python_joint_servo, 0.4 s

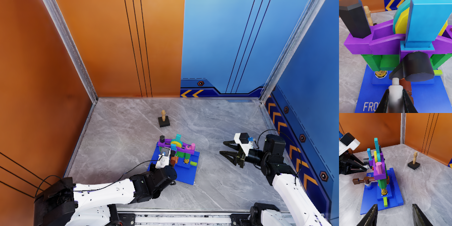R joints -6 54 29 -9 -65 -30, 247 -180 203, 46 85 -24, 88 -48 0, 46. L joints -65 70 31 -3 -41 -31, 223 71 121, 83 -24 -50, -28 -96 -1, 19. Camera -135 49 872, 66 1 -75, 1 -100 -1
right.servo_j([-0.107, 0.940, 0.506, -0.150, -1.129, -0.516])
right.gripper.move(0.046)
left.servo_j([-1.135, 1.220, 0.536, -0.056, -0.714, -0.538])
left.gripper.move(0.019)

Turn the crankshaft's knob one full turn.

right.gripper.move(0.045)
left.servo_j([-1.063, 1.060, 0.562, -0.195, -0.664, -0.466])
left.gripper.move(0.000)
